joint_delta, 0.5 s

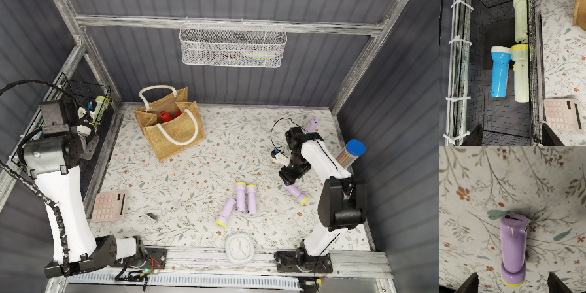R joints 6 102 77 -71 5 -34, 297 -285 91, -10 -9 -99, 65 -76 0, 61. L joints 12 79 117 -86 -22 32, 262 424 407, 53 49 -69, -2 -81 -59, 53. Camera -98 6 968, 53 1 -85, 2 -100 0

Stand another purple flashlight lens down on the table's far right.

R497514443568501496501 L500500500500500500501
